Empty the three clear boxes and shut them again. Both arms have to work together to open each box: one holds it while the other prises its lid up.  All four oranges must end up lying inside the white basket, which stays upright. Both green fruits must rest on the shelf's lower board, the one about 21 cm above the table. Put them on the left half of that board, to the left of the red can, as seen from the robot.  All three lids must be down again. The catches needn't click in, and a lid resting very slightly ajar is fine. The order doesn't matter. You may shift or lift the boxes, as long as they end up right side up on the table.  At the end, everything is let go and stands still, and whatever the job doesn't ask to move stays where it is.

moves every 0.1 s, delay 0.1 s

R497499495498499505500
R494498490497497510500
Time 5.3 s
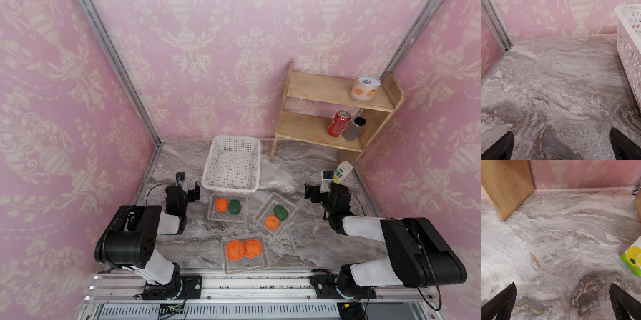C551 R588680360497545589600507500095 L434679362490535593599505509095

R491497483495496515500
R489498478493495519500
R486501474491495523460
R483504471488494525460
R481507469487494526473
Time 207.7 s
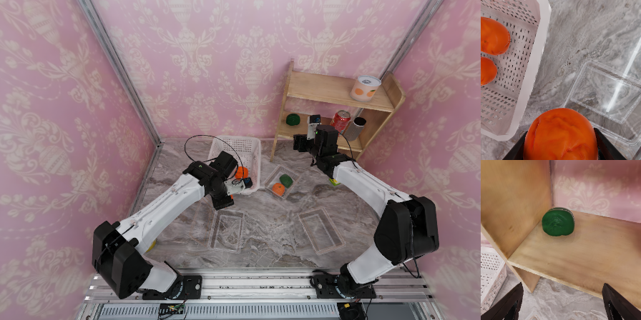C551 R570635396494538592600503505081 L486656336518595525534518408060

L509489555511485488500
L509490555511485488500
L509490555511485487500
L510491557511485487500
L510491558511485486500
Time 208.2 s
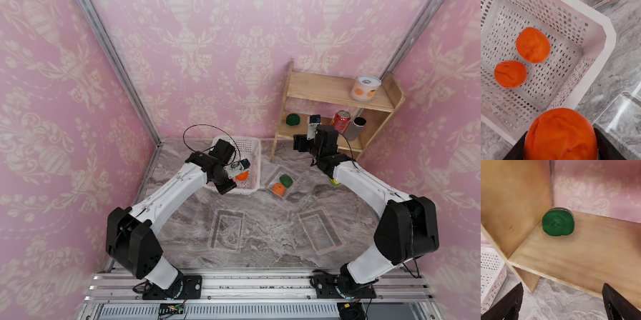C551 R570635396494538592600503505081 L487655352521591536553521418060

L510492558510485486500
L510493559510485486500
L510494559510485485500
L510495558510486485500
L509497558510486485500
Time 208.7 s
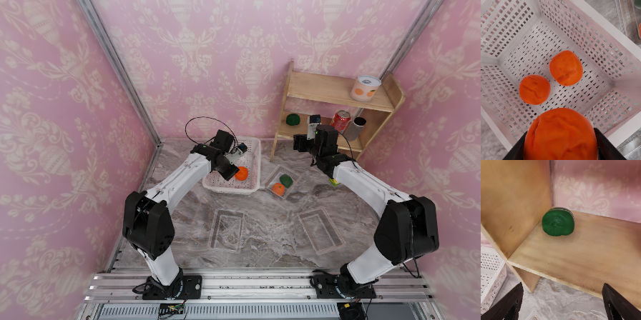C551 R570635396494538592600503505081 L489656370523586546570518431060

L509498559510485484500
L509499557511486484500
L509502556510486484500
L509505556510486484500
L509506556510486484500
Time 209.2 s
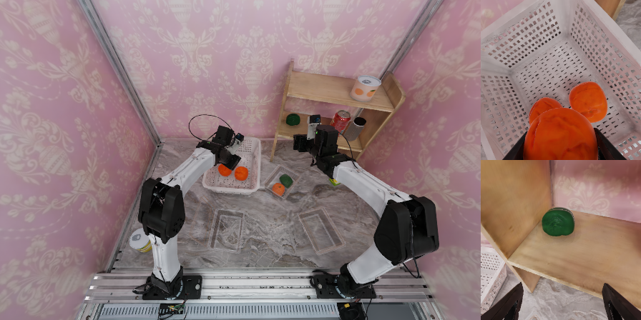C551 R570635396494538592600503505081 L490660385524581553582512444060

L508512552509486484500
L508517549508486484500
L508517546508487484500
L508520540508491487500
L507521534508494490500
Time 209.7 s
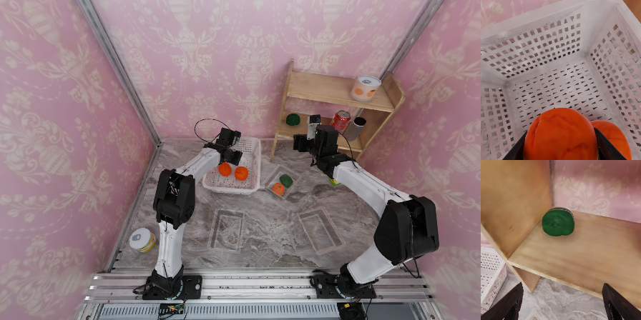C551 R570635396494538592600503505081 L492671399525577559591502459060

L506510526508497493500
L505510523508498494500
L504511521508499495500
L504515520507499496500
L503516516505500497500
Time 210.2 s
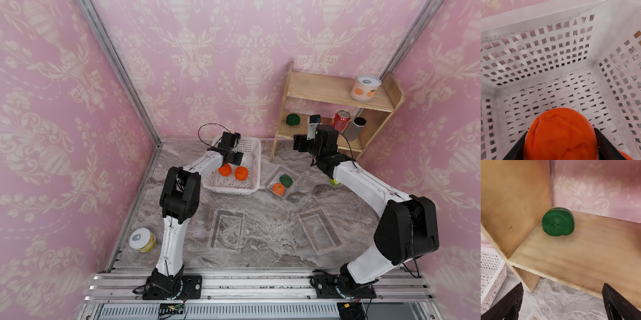C551 R570635396494538592600503505081 L493679404526573563593499463060

L501516513504500497500
L501513512504500497500
L501511512505500497500
L501513512504500497500
L500514511504500498500
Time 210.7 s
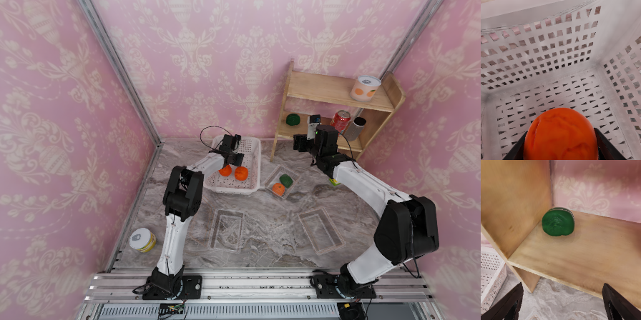C551 R570635396494538592600503505081 L494683406527573563593498463060

L500515510503500498500
L500513510504500498500
L500510510504500498500
L500508509504500498500
L499506508504500498500
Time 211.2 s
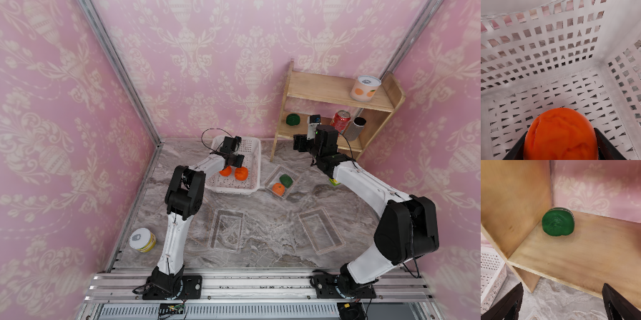C551 R570635396494538592600503505081 L494686407527573563593498463060

L499505508503500498500
L499506508503500498500
L499505507503500498500
L499505507503500498500
L499504504
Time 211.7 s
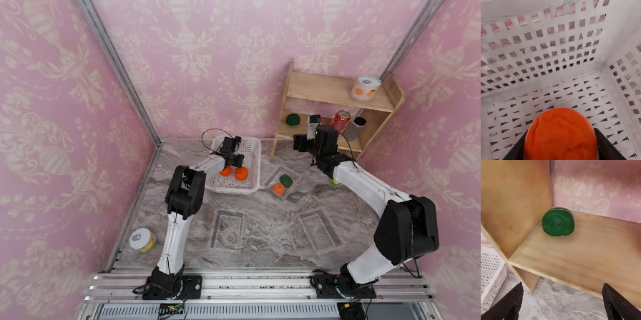C551 R570635396494538592600503505081 L494687408527571564593498463060

L500504502
L500503499
L500503498
L500503498
L500503498
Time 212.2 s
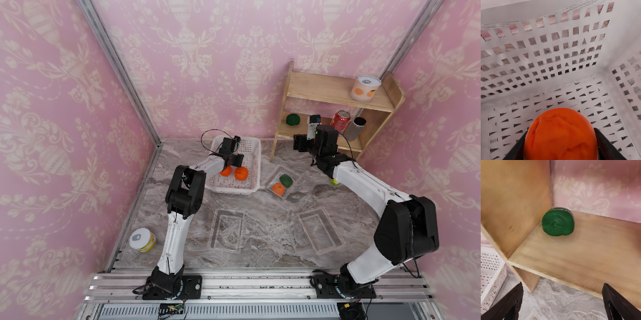C551 R570635396494538592600503505081 L494687409528569566593497463060

L500503498
L500503498
L500503498
L500503498
L500502498
L500502498499500501518
L500502498499500501518
L500502498499500501512
hold
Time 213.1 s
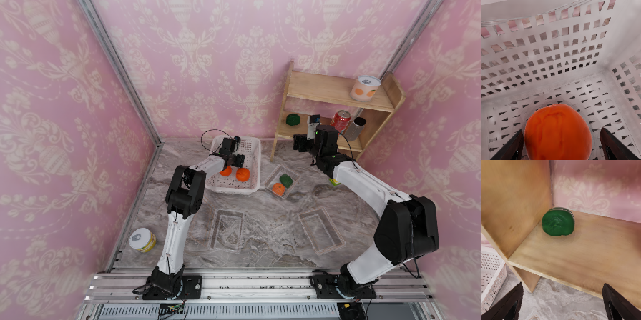C551 R570635396494538592600503505081 L494687409528570565593497463077

hold
hold
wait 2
L498486497
L497472494
L496457492
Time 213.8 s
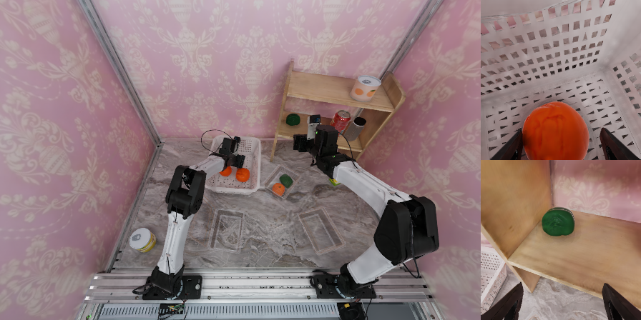C551 R570636396494538592600503505081 L494688409528571565593497463077

L496443490
L496427490503500499500
L499427498507500497500
L499419499509499496500
L496418486507497497500
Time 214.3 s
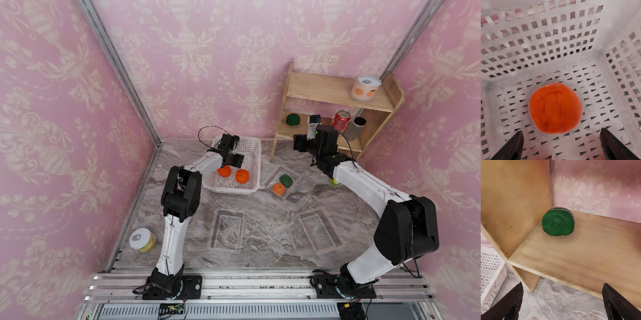C551 R570636396494538592600503505081 L492681403526577559593497463077

L491416471504495499500
L492427477504495498494
L491437473503495499494
L491453468501495500495
L489461461498494501500
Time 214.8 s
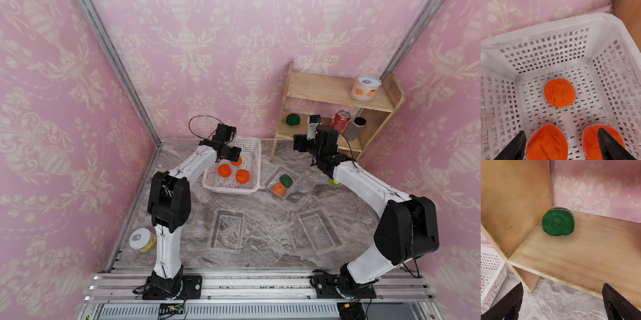C551 R570636396494538592600503505081 L488662394522578559594498467072

L492464470500495500500
L491459471501495499500
L489460468501495499500
L487462459500494500500
L491464469502495499500
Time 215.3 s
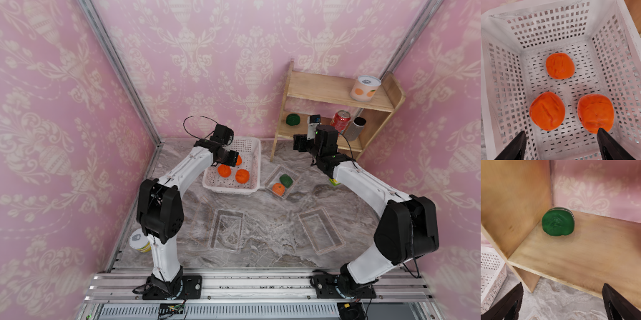C551 R570636396494538592600503505081 L484657380517583553596499471071

L491464468502495500500
L489467467501495500500
L486470458499495501500
L489471468501495500500
L489470467502495500500
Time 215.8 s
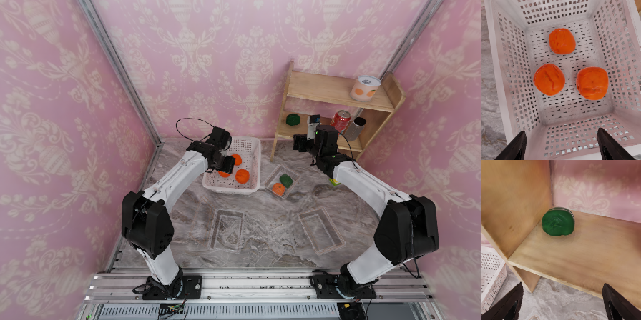C551 R570636396494538592600503505081 L480652367512587548597501474071

L488472465501495500500
L485475457499495501500
L488475468501495500500
L487475467501495500500
L486478464500495501500
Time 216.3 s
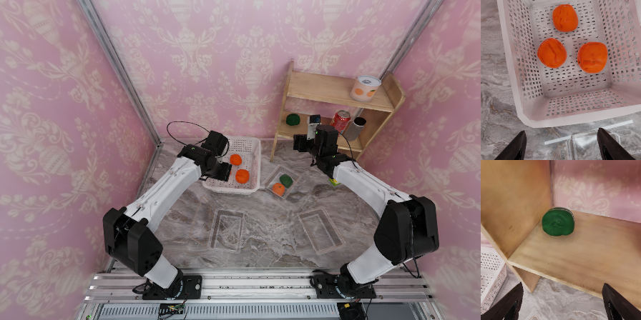C551 R570636396494538592600503505081 L476648355508589545597502478071

L484480456499495502500
L487480466501495501500
L486481465501495501500
L484484463500494502500
L482486456498494503500
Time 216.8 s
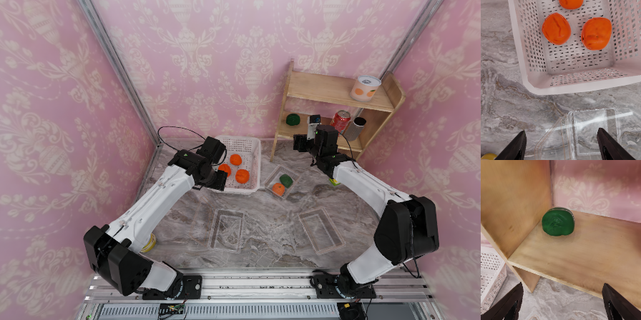C551 R570636396494538592600503505081 L472646341503592539598505480071

L485485466500495501500
L484489467500495502500
L483495468499494503500
L483498467498495503500
L484495471500495503500
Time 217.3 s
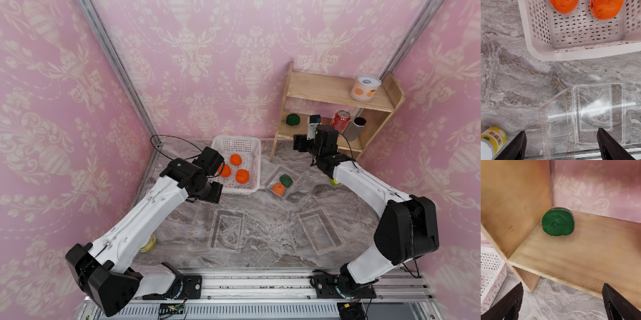C551 R570636396494538592600503505081 L467646328497595532598509483071

L487492479502495501500
L490495485502496501500
L491499489502496501500
L492501491502496502500
L493499493503496501500
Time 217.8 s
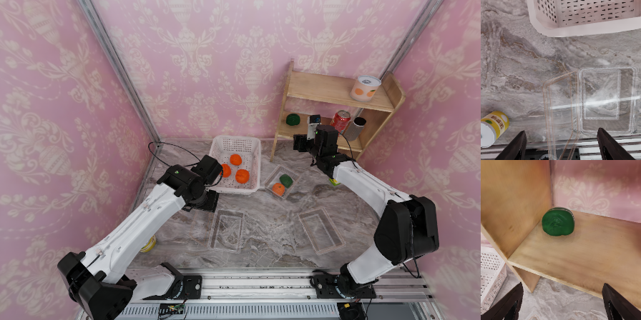C551 R570636396494538592600502505081 L464649322493596528598512485071

L493497494504496501500
L493496495504496500500
L493496495504497500500
L494495496504497500500
L495494497504498500500
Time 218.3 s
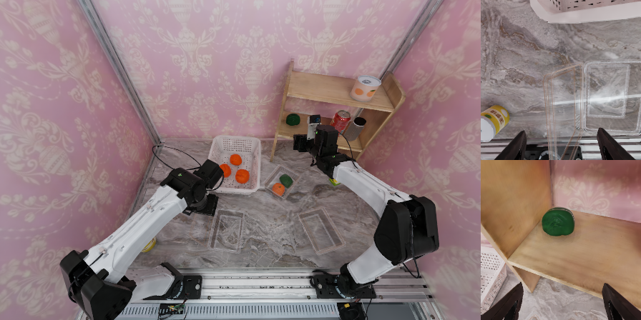C551 R570636396494538592600502505081 L463652320490596525598514487071

L496492499505498499500
L497491499505498499500
L497491499505498499500
L497490499505498499500
L497490499505498499500
L497491499505498499500
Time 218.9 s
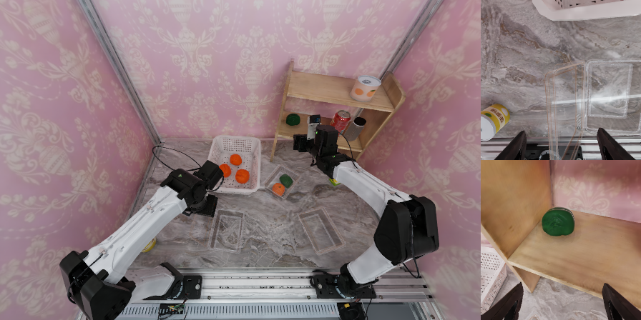C551 R570636396494538592600502505081 L462652320489596526598514488071

L498494500503499499500
L499497500
hold
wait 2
L498509503500500499495
L496519506500500499495
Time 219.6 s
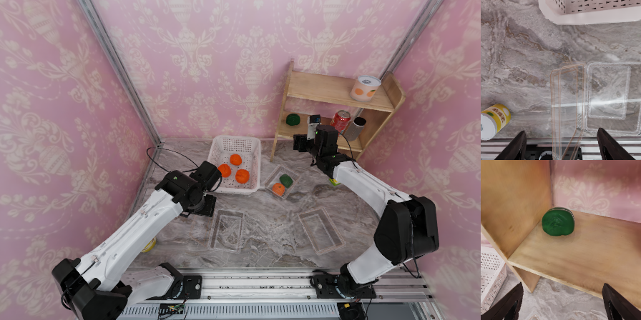C551 R570636396494538592600502505081 L461650320490595529599514490069

L495528508500500498494
L496529511501501497494
L498526514503502495494
L501524514503502494494
L503515512503502494494
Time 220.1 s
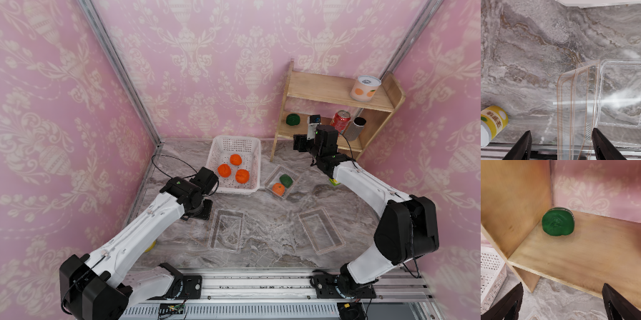C551 R570636396494538592600502505081 L457662321488596525598515491059

L506507510503503494494
L507501508503503495494
L506501505502502496494
L504501503501502497494
L504501502501501497494
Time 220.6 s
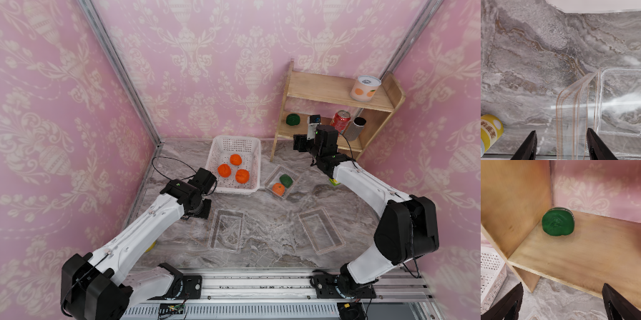C551 R570636396494538592600502505081 L458664323490596527599513490048

L503501501501501497494
L502500501500501498494
L501499501500500499494
L501500501500500500494
L500500501500500500494
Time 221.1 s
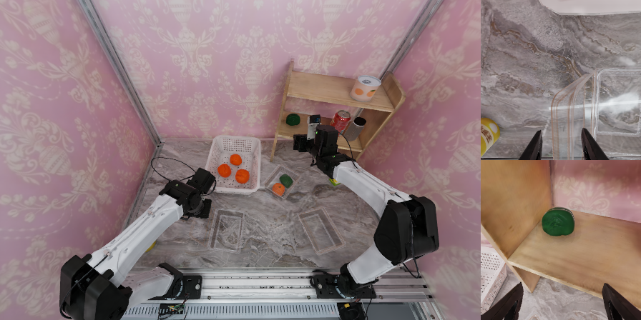C551 R570636396494538592600502505081 L458664323493596528599510489038

L500499501500500500494
L500500500500500500494
L500500500500500500494
L500500500500500500494
L500499500500500500494
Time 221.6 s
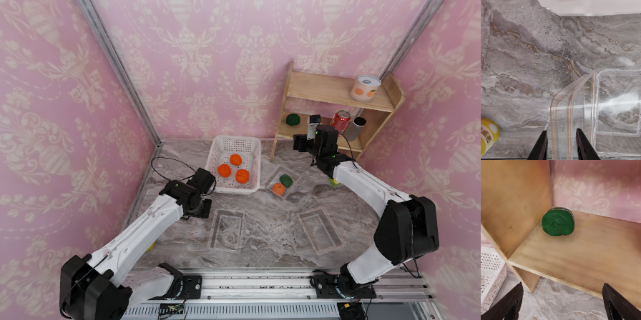C551 R570636396494538592600502505081 L459664323493596528599510489027

L500500500500500500494
L500500500500500500494
L500500500500500500494
L500500500500500500494
L500500500500500500494
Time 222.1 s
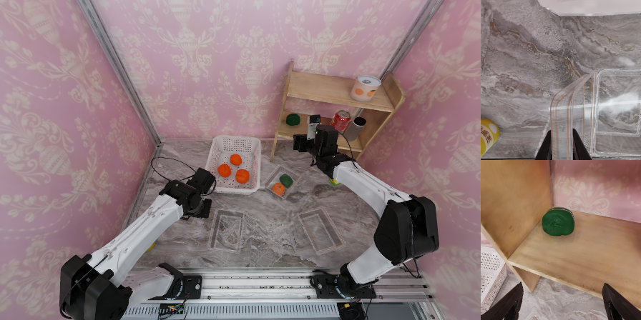C551 R570636396494538592600502505081 L459664323493596528599510489017

L500499500500500500494
hold
hold
hold
hold
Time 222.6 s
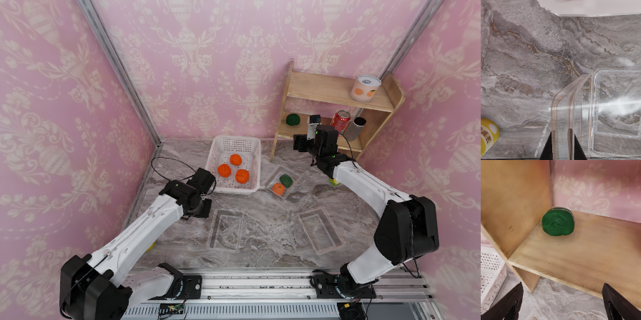C551 R570636396494538592600502505081 L459664323493596528599510489013

L503498500501500505500
L507496500501500510500
L510494501502499515500
L510494500503498518500
L506495499503496520500
L504495498503496521500
L503496498503496522500
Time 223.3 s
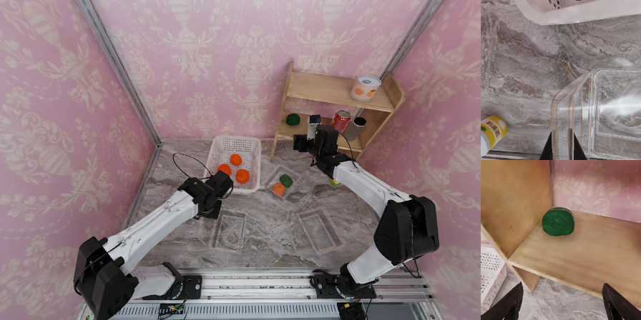C551 R570636396494538592600502505081 L465662323480593531596525486013

L503496498504496522500
L503497497504496523500
L504497497504496523500
L505498497504496523500
L505498497504497522500
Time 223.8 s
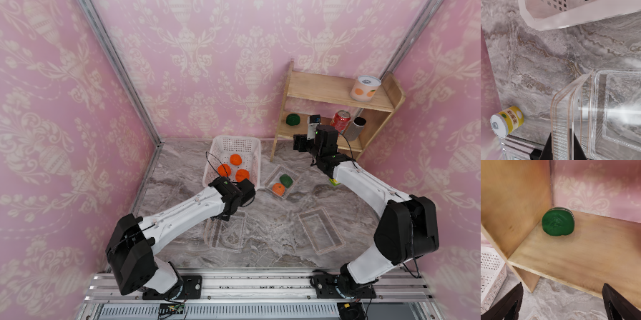C551 R570636396494538592600502505081 L471661323458584533587548488013

L506499496504497520522
L508500496504497519522
L517505495503498510530
L525508495502499503518
L519506495501499500510
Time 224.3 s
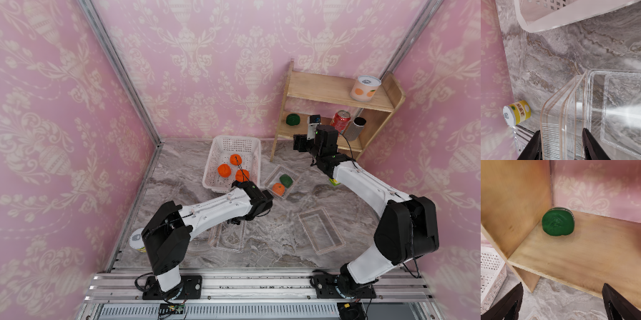C551 R570636396494538592600502505081 L480664322445576535579561491050

L523511494500499496519
L528518493498498493519
L525517494498499494510
L528521494498499491505
L529523494498499488505
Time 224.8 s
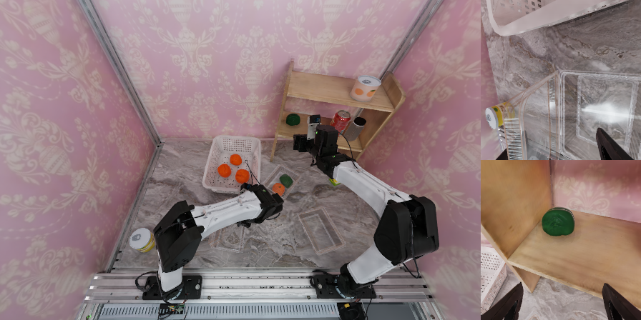C551 R570636396494538592600502505081 L489668320452581534584554491071

L529525494498499486500
L528528494497499485500
L520526494497499488500
L514523494497500491500
L510518495498500492500
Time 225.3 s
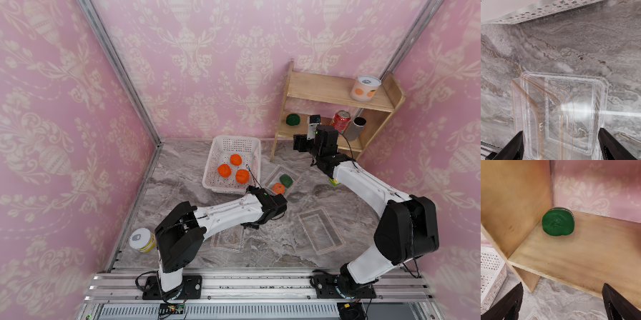C551 R570636396494538592600502505081 L498676319467589532593537491073

L508516495498501493500
L506515496499501494500
L504513496499501494500
L503511497500501495500
L502507497500501496500
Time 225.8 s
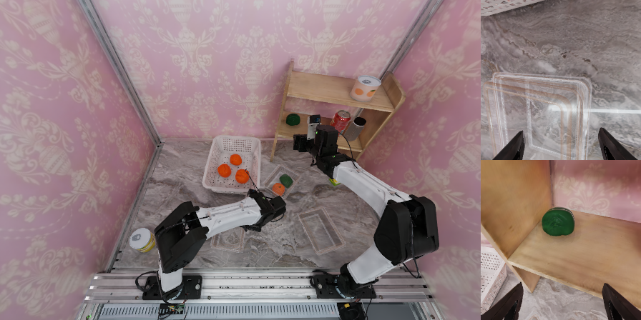C551 R570636396494538592600502505081 L500681319474592531595530490073

L502507496499500497500
L501507497499500497500
L500508497499500497500
L499509497500501497500
L499509497
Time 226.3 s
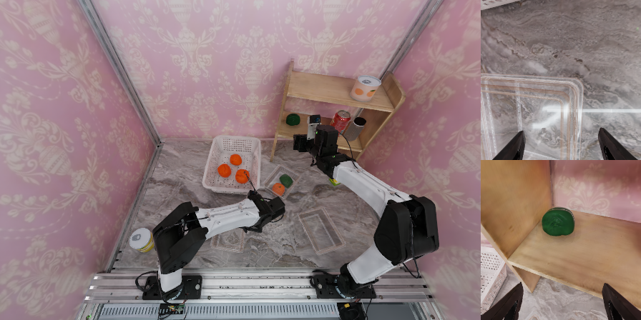C551 R570636396494538592600502505081 L502683318479593531596526490073

L499508497
L499509497
L498509497
L498509497
L498509496
L498509497
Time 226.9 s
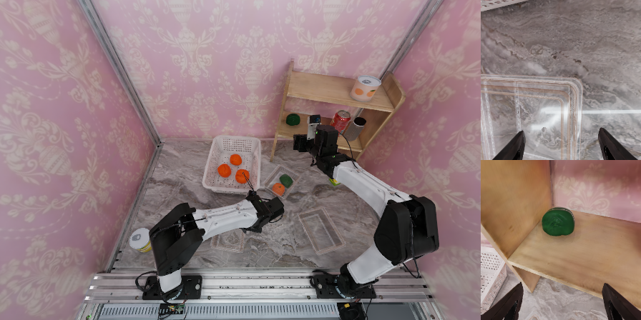C551 R570636396494538592600502505081 L502683318481593532597524490073

L498509497
L498509496
L498509496
L498509496
L497509496
L498509496
L498509496
L497509496
R494505490498497504500 L498494496
R488510480497494508500 L498480496
R482514469495491512500 L498468498
R476510463495489515500 L496457500498501500500
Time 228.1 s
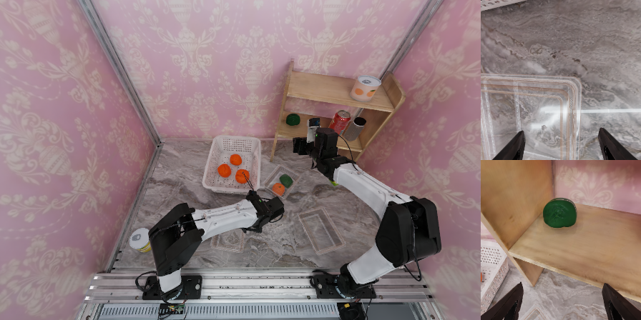C551 R569641392490542590600506508081 L503681318481593531597523489073

R475504468497489515500 L493458500499502500500
R474504468496489516494 L485458506498504498500
R474507468495489517494 L480459512498506497500
R475509468495489516489 L479460516498508496500
R474508467495489517489 L478462520499510495500
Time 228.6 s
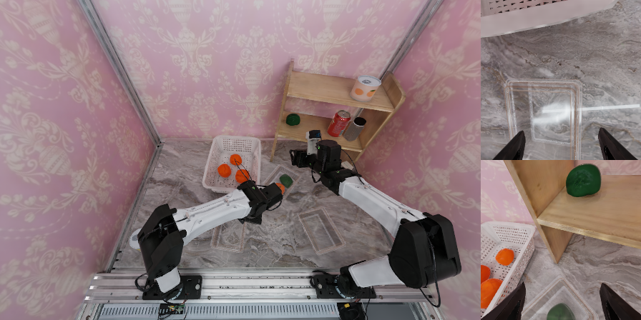C551 R561646378473546585596523518073 L500666324488594531598516487073

R474506467495489517489 L479465522500511495500
R474505468495489517489 L479469523500511496500
R474505467495489517489 L480469526500512495500
R474506467494489517491 L481470526501513494500
R474506467494490517495 L481471525501513494500
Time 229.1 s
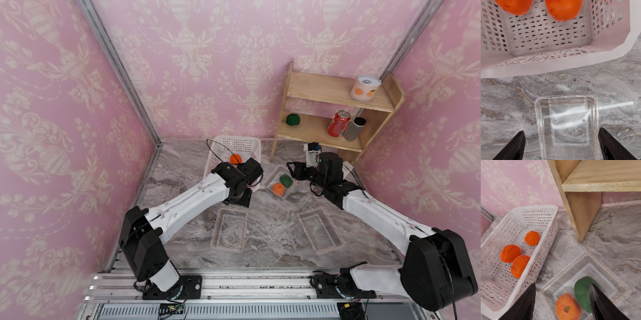C551 R554652365456547576587542525052 L491656335498595531597509479073

R474506467494490517500 L481470526502513493500
R474506466493490517500 L482470527503514493500
R476505467493490517500 L483471526504513493500
R475506465492490517500 L485474523504513494500
R474507463492489518500 L487476520504513494500
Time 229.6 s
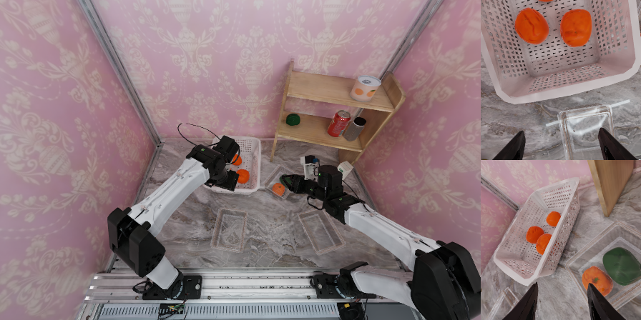C551 R546657352440545566576559528051 L481648347509594533595502469073

R476505467493490516500 L491481516503511495500
R476505467492490516500 L497488509502509497500
R475504466491490516500 L502493502500507498500
R477504469492491515500 L505497499499505499500
R477505467490491515500 L504497500
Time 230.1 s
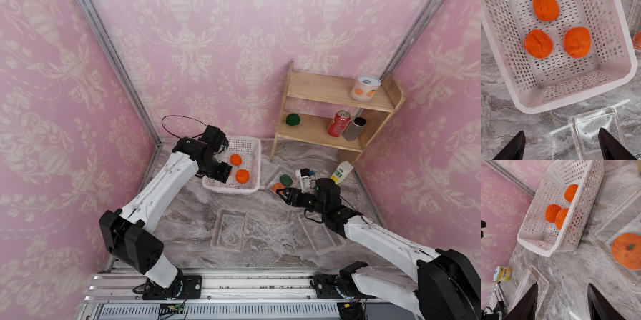C551 R539663339427542554563573528051 L478643351516592535592499462073

R477506467489491515500 L503498501
R479504470490492514500 L502498501
R477505469489492513500 L502500501
R475506468488491513500
R478505472489492512500
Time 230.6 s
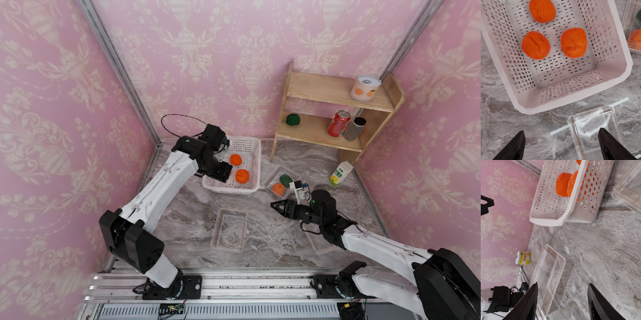C551 R530668325416538540548585520051 L479643351517592534592498460073

R477510472486492511500
R475513472484493510500
R476511475486493509500
R476512478486494508500
R477509484488495507500
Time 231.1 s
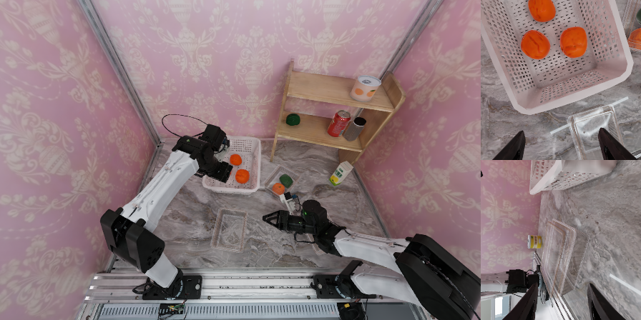C551 R522675315410536525539592507051 L479643351517593534592498460073

R477509485488495506500
R480507487490496505500
R486501492494497505500
R487500495496498504500
R488500497496498504500
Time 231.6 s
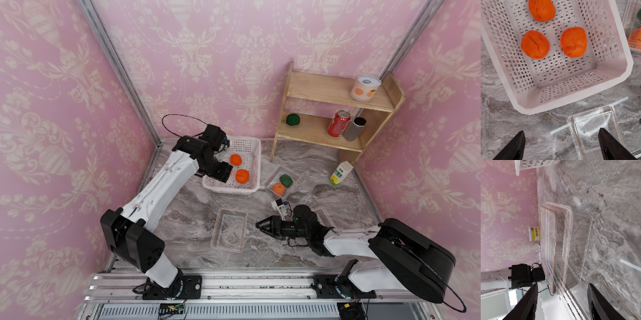C551 R516680310408536517536593497051 L479643351517593534592498460073

R487502497496497503500
R487502498497498503500
R487499499498498503500
R487499498498498503500
R488500499497498502500
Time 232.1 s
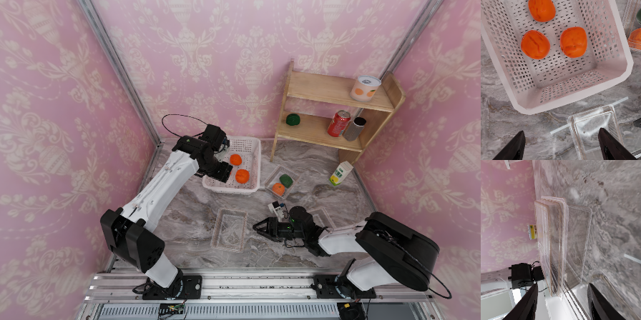C551 R513682309408536514535593493051 L479643351517593534592498460073

R490499500498498502500
R492498501
R494497500
R495498499
R495498499
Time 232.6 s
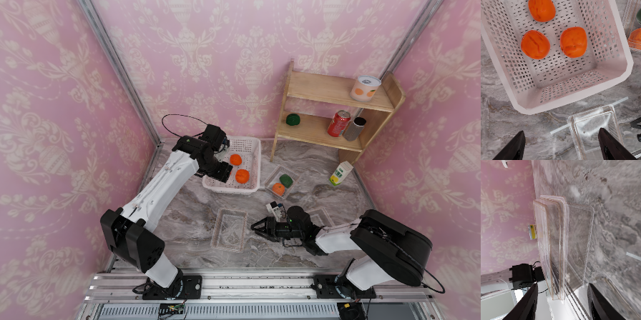C551 R512683309407536513535593491051 L479643351517593534592498460073

R495498499
R496498499
R497498500
hold
hold
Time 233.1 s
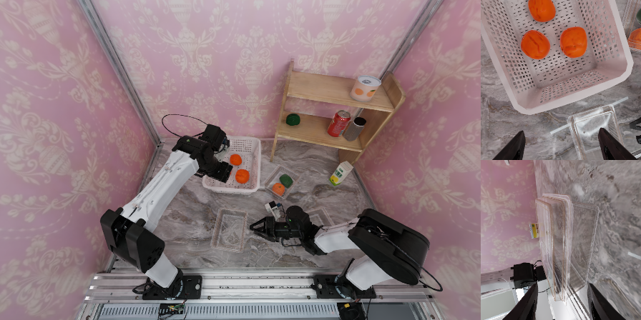C551 R510682309407535512534594491051 L479643351517593534592498460073

hold
hold
R493503499500502500500
R485505499500503500500
R481506501500504500500
R483505507501505500500
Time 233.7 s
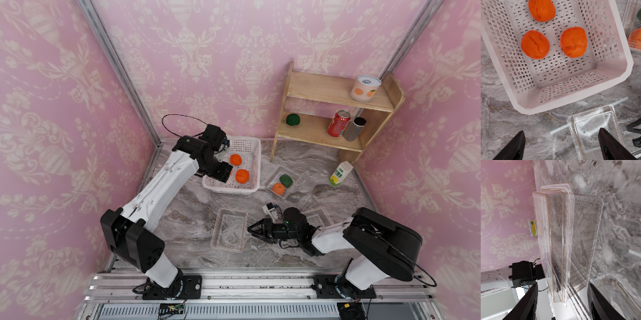C551 R506684306407535508534594491051 L479643351517593534592498460073

R486503511502506500500
R486504511502505500500
R491503509501504500500
R497502507501504500500
R501500506501504500495
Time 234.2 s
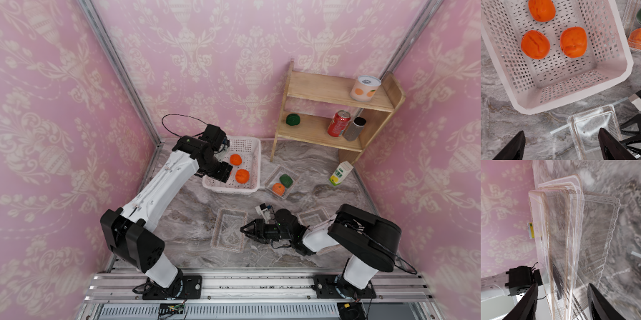C551 R501685308407534510533594491051 L479643351517593534592498460073

R502500505501503500495
R502501504501503499490
R502502504501503499490
R502502504501503499490
R502502502500502499490
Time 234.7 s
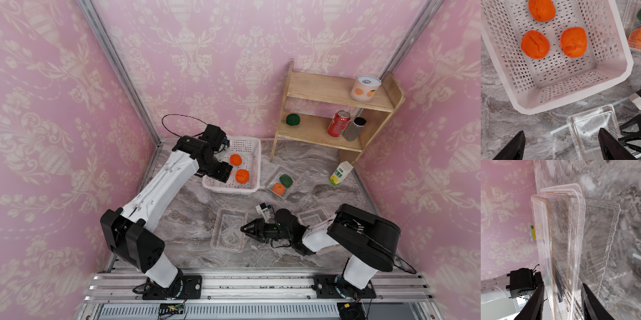C551 R501685309407534513533594491035 L479643351517593534592498460073

R502501501500501499490
R501501500500500500490
R501501499500500500490
R501501499500500500490
R501501499500500500490
